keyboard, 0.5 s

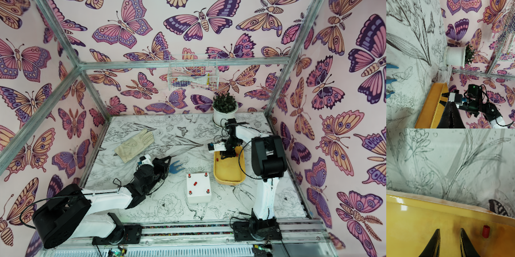R 151 829 503, -29 96 -3, -8 1 100, 25. L -131 722 428, 44 22 87, 10 -97 20, 0. Camera 874, -1 76 65, 100 2 0

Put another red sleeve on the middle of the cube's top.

R> f1 x1
